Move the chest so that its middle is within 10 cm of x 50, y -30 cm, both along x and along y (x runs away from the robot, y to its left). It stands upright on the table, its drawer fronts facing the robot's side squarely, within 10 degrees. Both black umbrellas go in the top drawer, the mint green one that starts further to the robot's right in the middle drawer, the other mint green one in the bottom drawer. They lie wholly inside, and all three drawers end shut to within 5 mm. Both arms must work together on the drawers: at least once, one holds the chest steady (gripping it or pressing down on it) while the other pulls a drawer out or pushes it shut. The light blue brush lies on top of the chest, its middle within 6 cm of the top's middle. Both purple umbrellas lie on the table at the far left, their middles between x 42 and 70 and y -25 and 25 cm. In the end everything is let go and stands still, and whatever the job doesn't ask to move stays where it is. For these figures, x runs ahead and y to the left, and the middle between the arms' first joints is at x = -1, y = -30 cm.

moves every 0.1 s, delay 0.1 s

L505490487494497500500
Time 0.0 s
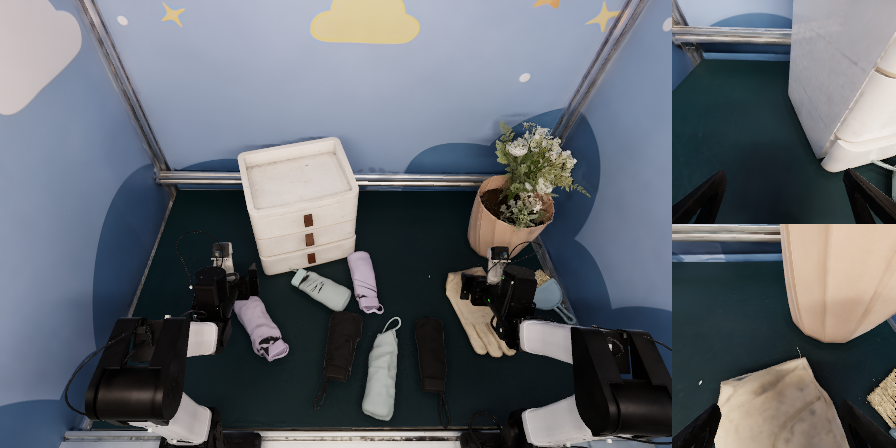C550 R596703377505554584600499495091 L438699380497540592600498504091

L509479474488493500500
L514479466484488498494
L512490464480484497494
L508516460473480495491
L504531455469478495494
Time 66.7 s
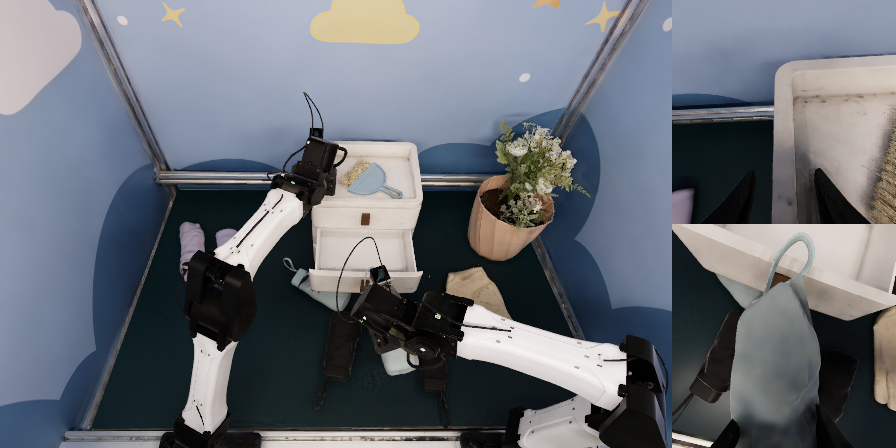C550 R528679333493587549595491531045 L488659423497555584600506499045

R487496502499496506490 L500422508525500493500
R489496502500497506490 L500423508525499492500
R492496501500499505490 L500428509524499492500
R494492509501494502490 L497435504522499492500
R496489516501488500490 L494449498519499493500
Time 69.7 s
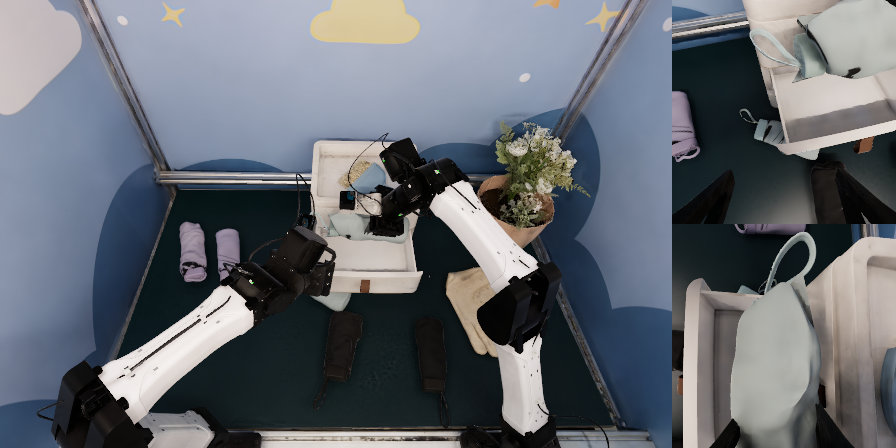C550 R518664386455586525503473596045 L488669357515571569597502477079

R496518491491497500490 L516530480494494500500
R496519491491498500490 L517532480494494500500
R495519492491498500490 L517535480494494500500
R496516493492499500490 L518536480494494500500
R498511495495499500490 L518536480494494499500
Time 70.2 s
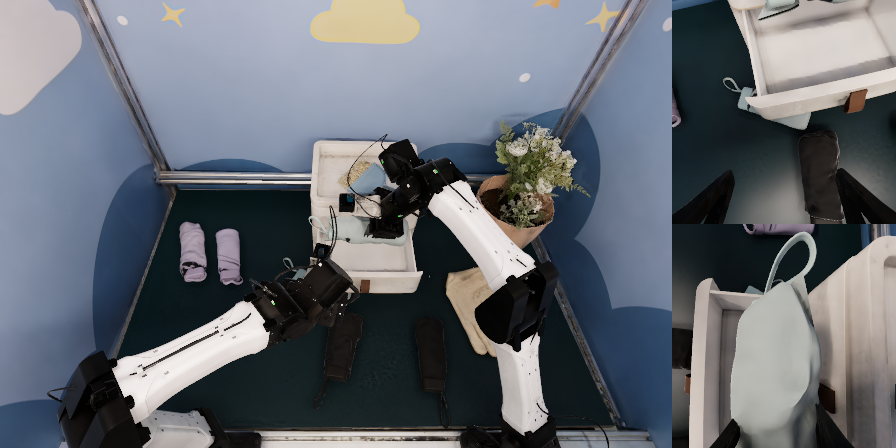C550 R518667385455587521501478597045 L493678346511578562597504477079

R499503497 L519536480495494498500
R500498498 L518534481495494498500
R500498499 L514526489497494497500
R501499499 L513522492498494497500
L513520494498494497500
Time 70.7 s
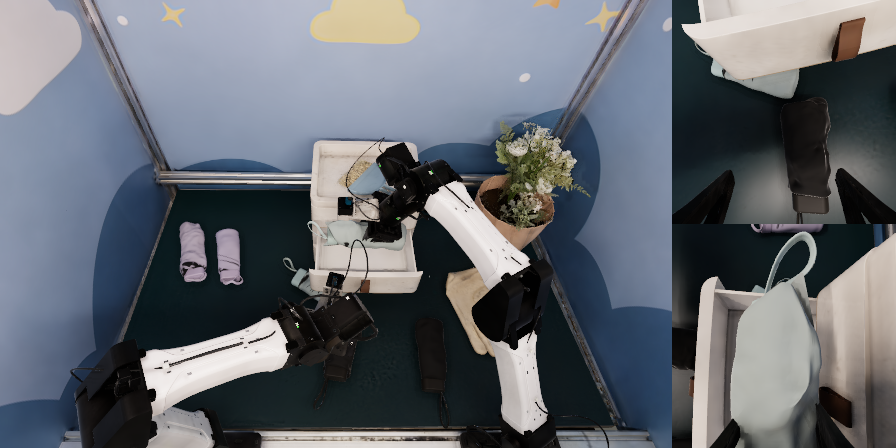C550 R517669384455587517501481598045 L498689335509583555597504478079

L513521494498495498500
L513521494498496498500
R501498499 L511519496499496498500
R501497500 L510516497500496497500
R500496500 L510515499500496497500
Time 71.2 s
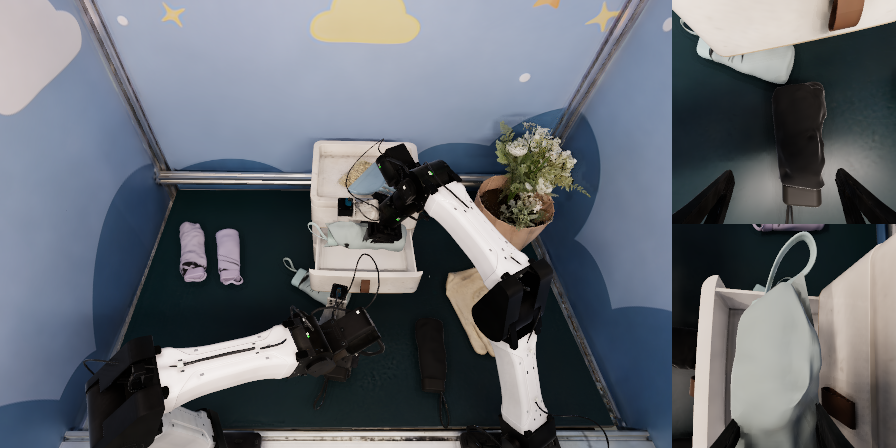C550 R517670384455588517501482598045 L500693331508585552598504479079

R500496500 L511514500500496497500
R500496500 L512514501500496497500
R501496500 L512514500500497497500
R501496500 L511512502501497497500
R500497500 L510510503501497497500
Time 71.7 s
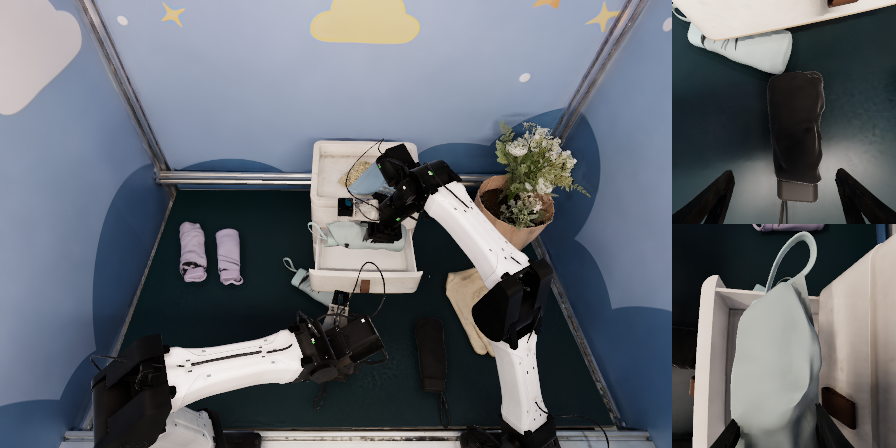C550 R517670384455588517501482598045 L501696328507586551598504480079

R500497500 L509509505501497497500
R500497500 L509508506501497497500
R501498501 L509508506501497498500
L509508506501497498500
L508506505501498498500
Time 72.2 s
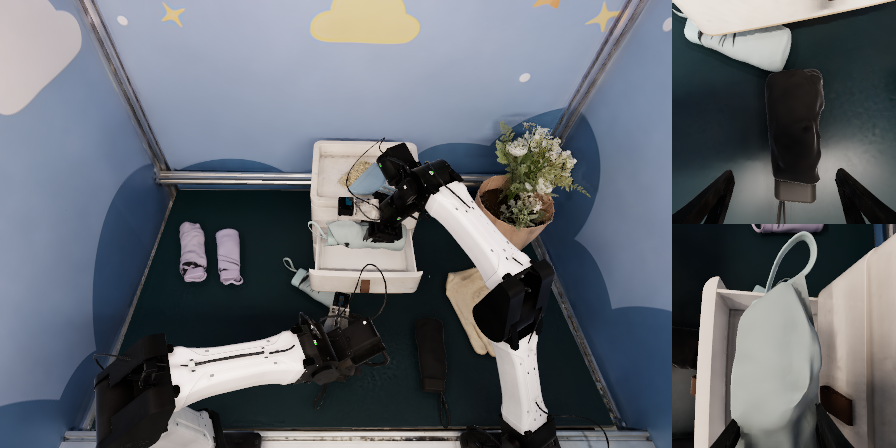C550 R517669384455588517501481598045 L502697328507586551598504481079

L506501504502498497500
L504499503502499497500
L502500502
hold
hold
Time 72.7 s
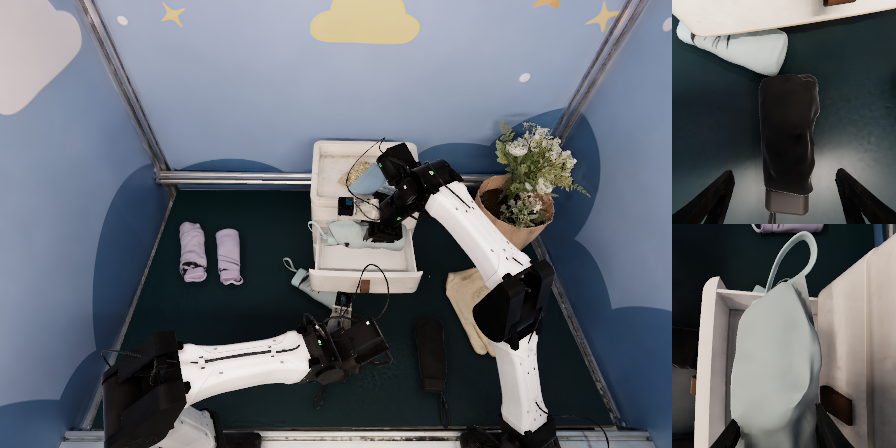C550 R517669384455588517501481598045 L504698329509585552599501483079

L498501499
L498501499
hold
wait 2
R500512500 L502511504
R502524501 L506522508
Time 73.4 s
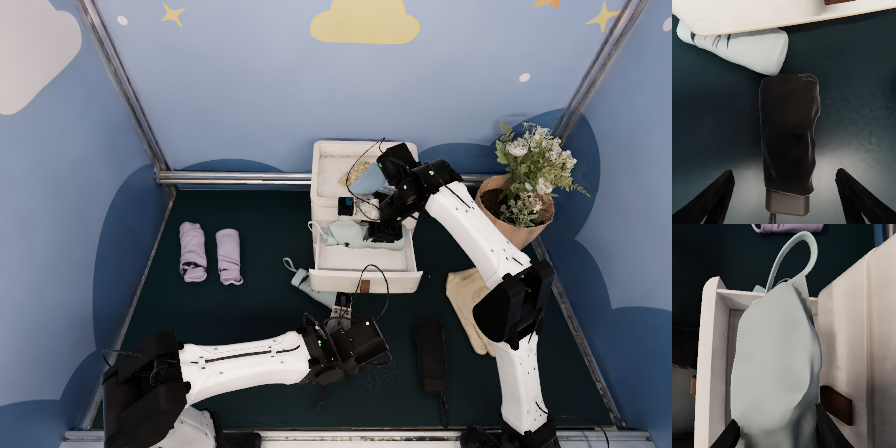C550 R517669384455587517501481598045 L504698329508585552599501483079

R502534500 L508532512
R500536503 L509536515
R499531507503500502490 L509532516
R501526509504500503490 L510528515501501497500
R504521509505500503490 L510523512501502496500
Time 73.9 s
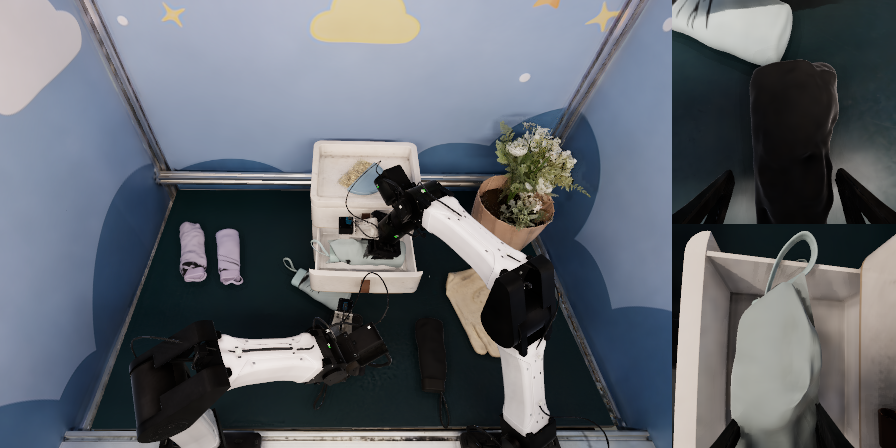C550 R519684381457589514500485599045 L504711332505585552599504484079

R507519508505500503490 L510521509500502496500
R505516506504499503490 L508513506500501497500
R502514505504499502490 L508506504500501497500
R499507504503499502490 L506502502499501497460
R498502503502499502490 L505501501499501498460
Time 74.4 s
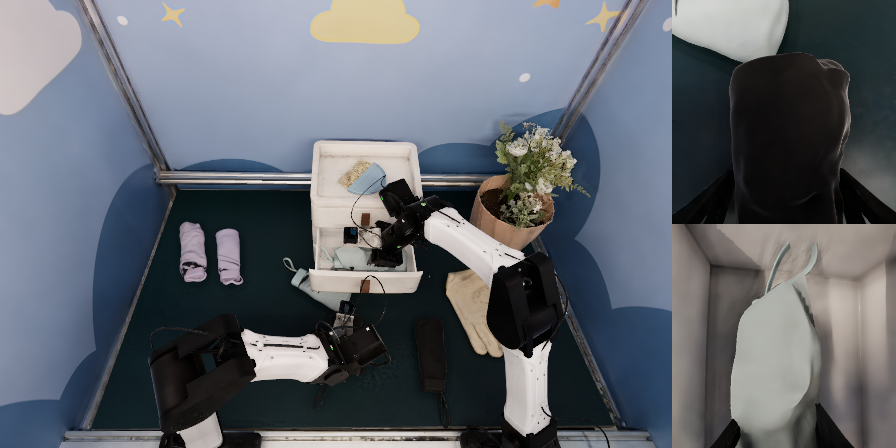C550 R522693383456589516502483599045 L506717335506585553599503483070

R498500502 L503502500499501499460
L502502500498501499460
L502502500498501499460
R499502499 L502502500499501499460
R500502499500499501517 L502502500
